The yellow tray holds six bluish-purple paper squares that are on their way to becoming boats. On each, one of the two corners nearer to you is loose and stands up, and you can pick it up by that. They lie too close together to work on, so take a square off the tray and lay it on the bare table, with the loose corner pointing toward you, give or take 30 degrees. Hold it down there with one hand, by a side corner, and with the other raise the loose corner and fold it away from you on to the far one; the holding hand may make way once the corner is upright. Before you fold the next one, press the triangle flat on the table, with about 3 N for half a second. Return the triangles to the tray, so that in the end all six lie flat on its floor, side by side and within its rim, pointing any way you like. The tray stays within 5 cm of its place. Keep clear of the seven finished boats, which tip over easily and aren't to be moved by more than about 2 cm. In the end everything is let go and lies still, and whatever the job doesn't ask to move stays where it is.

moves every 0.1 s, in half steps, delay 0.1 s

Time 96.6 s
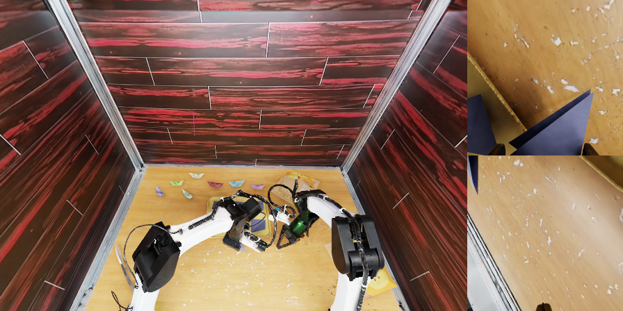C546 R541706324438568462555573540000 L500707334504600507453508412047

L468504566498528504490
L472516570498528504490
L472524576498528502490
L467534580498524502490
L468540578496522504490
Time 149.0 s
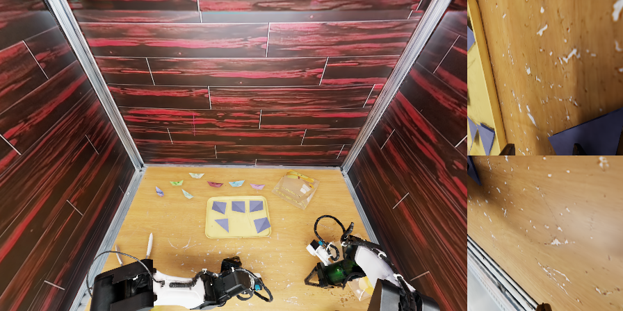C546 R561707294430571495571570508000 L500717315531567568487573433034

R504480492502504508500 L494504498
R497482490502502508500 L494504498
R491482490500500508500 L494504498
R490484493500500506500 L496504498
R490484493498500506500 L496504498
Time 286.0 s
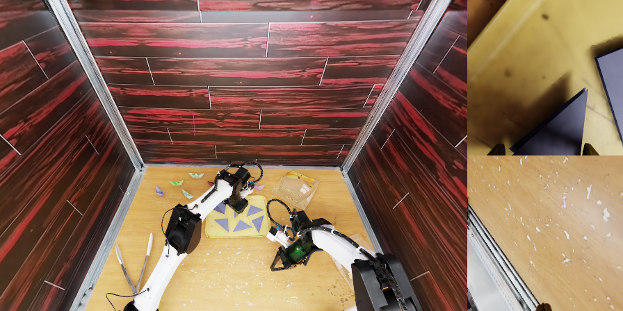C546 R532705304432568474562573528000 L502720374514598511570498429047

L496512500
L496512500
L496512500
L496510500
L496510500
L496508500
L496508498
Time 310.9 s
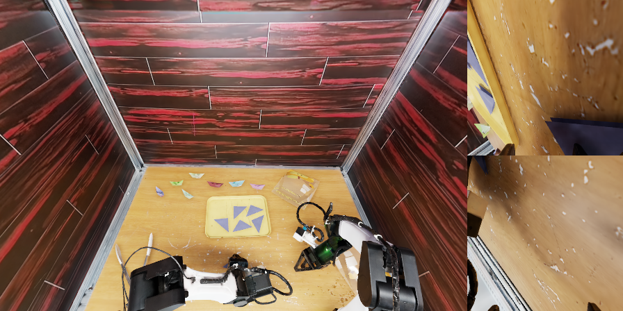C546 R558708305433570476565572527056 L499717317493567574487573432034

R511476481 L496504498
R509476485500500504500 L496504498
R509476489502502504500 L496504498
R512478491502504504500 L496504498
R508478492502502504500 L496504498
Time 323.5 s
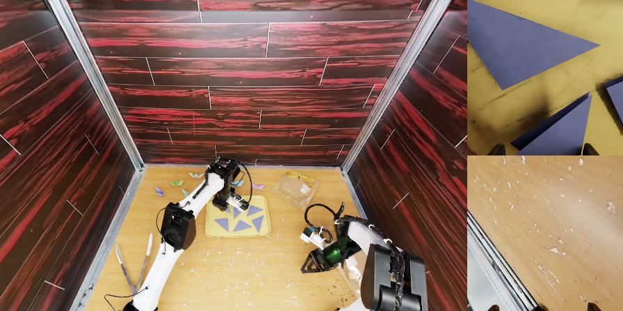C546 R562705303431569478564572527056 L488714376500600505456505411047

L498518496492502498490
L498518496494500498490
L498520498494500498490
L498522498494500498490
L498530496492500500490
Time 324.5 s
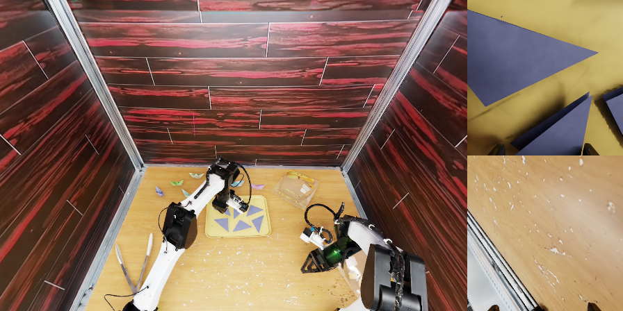C546 R562705303431569478564572527056 L487719375499600501455500411047

L498522498
L498520498496500502490
L498514500
L500510500
L500504502
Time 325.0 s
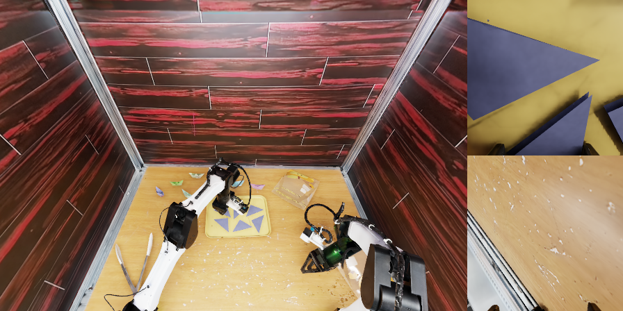C546 R562705303431569478564572527056 L487721375498600498455498411047

hold
hold
hold
hold
hold
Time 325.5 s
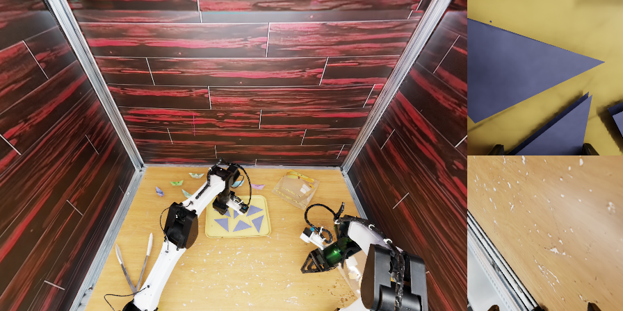C546 R562705303431569478564572527056 L487722375499600499455498411047

L500500498500500500515
L498500498500500500515
L500500500500500500512
L502502506
L502502506
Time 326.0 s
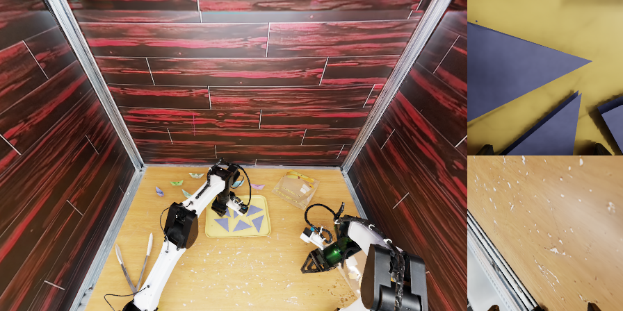C546 R562705303431569478564572527056 L486721374498600497455496411061

L502502506
L505464510510500495500
L507428512516500491500
L507402512519500489500
L509378514523500487500
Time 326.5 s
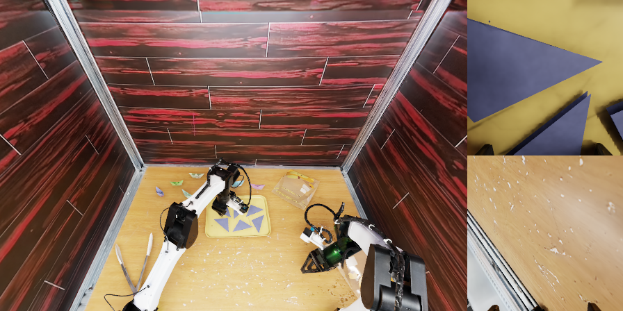C546 R562705303431569478564572527056 L487721375499600499455499411061

L484380499523494489506
L459398478518488493506
L442418467514482495500
L438426471516480495500
L438434473516480495500
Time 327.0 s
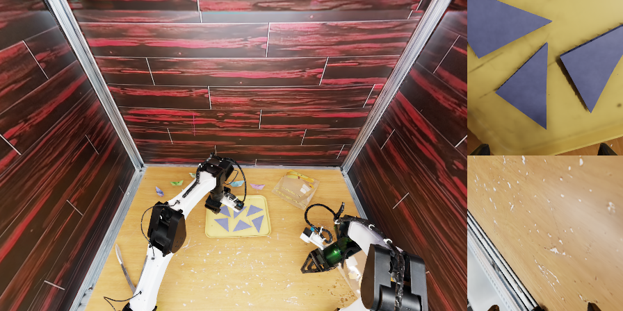C546 R562705303431569478564572527057 L481706370502600505459505409067

L438440469516480495500
L436448468516482495500
L434458464516482495500
L432466462514482497500
L455470481514486497500
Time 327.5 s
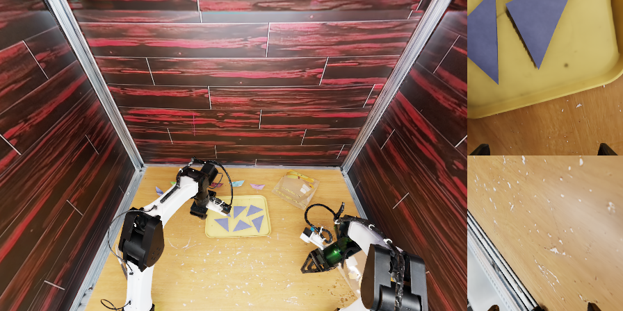C546 R562705303431569478564572527057 L467701360503600507468507406067

L453472481514486497506
L448476475514488499506
L431480458512486499500
L448474475514490499500
L451474477514490499500
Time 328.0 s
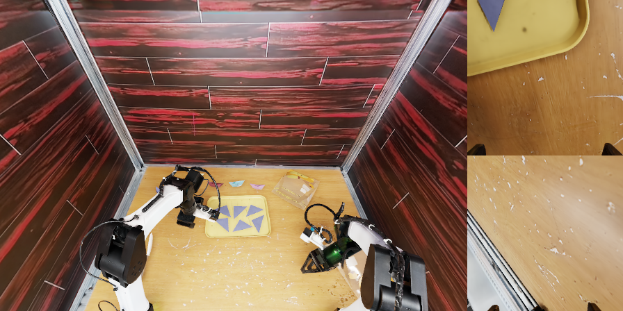C546 R562705303431569478564572527057 L455700352503600508476509403072

L448478471512490501500
L433484454508490502500
L444482463508492502500
L444480465510492501505
L442484461508492502505
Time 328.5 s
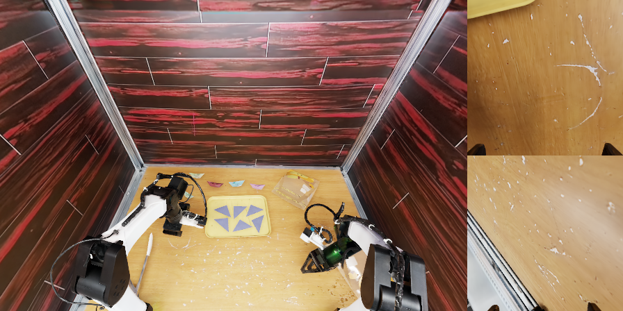C546 R562705303431569478564572527057 L444699345503599510483510402073

L433488452506490504500
L448486463506492502500
L456486466508494502500
L460490468506496502500
L460492468506494502500
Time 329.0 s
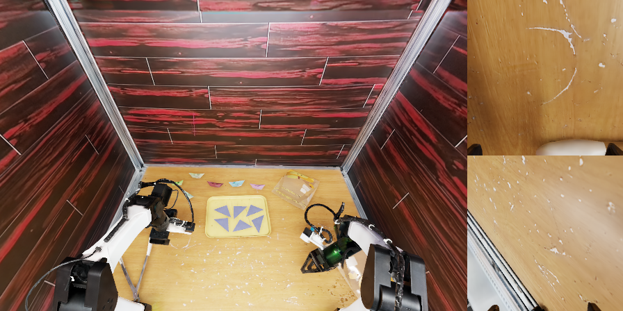C546 R562705303431569478564572527057 L433699337502599511490512401077

L465488476506496502500
L473488480506498502500
L479490481
L485492483504500502500
L485492487504498500500
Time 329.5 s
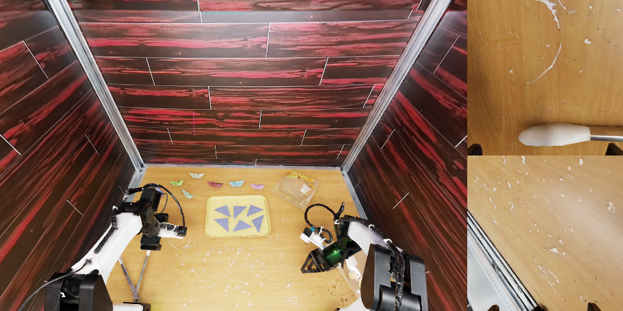C546 R562705303431569478564572527057 L427699333501599513493513401077

L483490489
L481490491
L483488491504498500500
L491490490
L499490490
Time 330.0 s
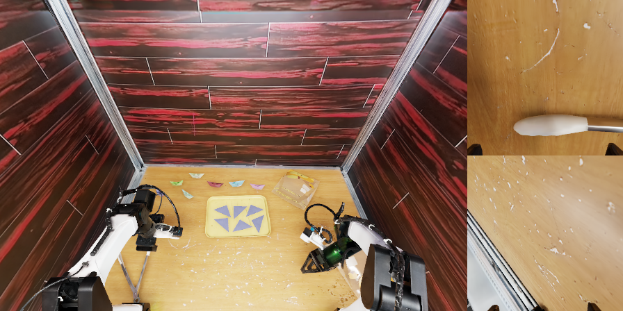C546 R562705303431569478564572527057 L423699332500599513496513401077

L503492490
L503492490
L503492490
L504492492
L504492492
L502496494
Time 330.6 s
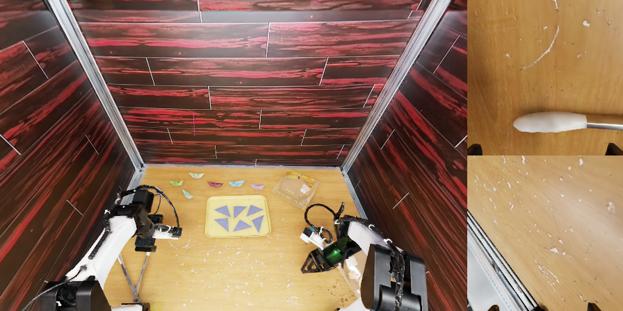C546 R562705303431569478564572527057 L423698332500599515496515401077

L502500496
hold
hold
hold
hold
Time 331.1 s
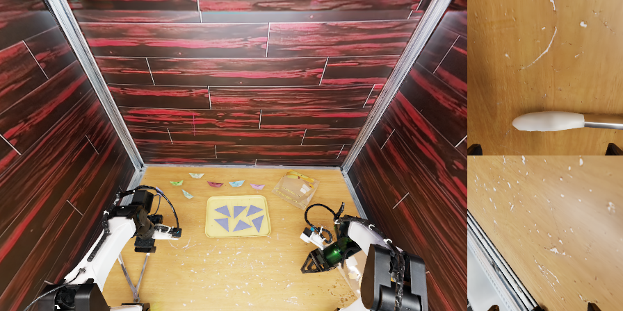C546 R562705303431569478564572527057 L423697331500599515496515401077

hold
hold
hold
hold
hold
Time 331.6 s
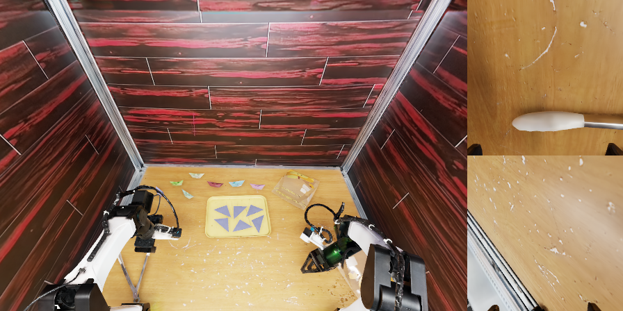C546 R562705303431569478564572527057 L423697331500599515496515401077

hold
hold
hold
hold
hold
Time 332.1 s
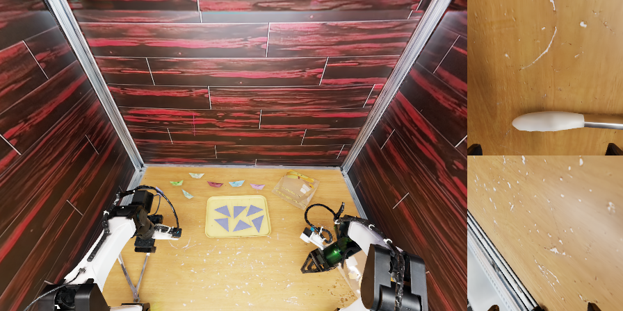C546 R562705303431569478564572527057 L423697331500599515496515401077

done
